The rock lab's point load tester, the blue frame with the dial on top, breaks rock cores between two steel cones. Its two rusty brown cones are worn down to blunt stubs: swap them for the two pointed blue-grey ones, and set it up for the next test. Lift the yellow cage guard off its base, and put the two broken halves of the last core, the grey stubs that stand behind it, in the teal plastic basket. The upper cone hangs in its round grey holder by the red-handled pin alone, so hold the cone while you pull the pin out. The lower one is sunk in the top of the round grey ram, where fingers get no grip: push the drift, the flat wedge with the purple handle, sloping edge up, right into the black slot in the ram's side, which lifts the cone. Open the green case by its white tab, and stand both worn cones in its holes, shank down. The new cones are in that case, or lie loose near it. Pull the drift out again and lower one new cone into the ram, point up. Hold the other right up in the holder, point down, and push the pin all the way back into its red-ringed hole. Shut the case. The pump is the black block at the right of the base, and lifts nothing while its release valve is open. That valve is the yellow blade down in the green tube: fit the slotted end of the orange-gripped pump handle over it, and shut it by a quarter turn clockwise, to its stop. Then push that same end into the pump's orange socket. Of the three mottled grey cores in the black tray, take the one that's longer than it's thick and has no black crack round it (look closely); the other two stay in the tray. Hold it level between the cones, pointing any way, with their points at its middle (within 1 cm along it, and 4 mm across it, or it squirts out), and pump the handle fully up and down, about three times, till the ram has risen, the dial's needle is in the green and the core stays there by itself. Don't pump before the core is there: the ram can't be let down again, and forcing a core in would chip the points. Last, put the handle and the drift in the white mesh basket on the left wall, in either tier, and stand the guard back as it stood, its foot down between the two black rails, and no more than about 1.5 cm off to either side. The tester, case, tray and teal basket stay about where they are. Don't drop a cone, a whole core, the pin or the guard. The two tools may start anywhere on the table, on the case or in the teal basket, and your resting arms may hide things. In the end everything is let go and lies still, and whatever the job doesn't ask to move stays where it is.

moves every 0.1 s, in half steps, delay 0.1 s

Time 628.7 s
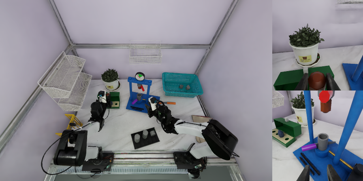C551 R522679362448526581584500554029 L447671378513508599599501486027

L457574500483496499490
L454568500487494500490
L449560501492494501490
L436560504494490501490
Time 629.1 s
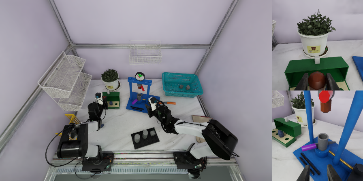C551 R522679362448526581584500554029 L438680379508516598600500492027

L449552501494492501490
L463548502496494499490
L475542506497496500490
L477546507497494500490
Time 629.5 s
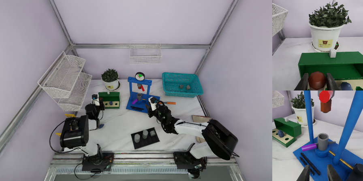C551 R522679362447526581584500554029 L429688380502518598600500498027

L477542507497494500490
L477530507500494500490
L481516505
L487512510
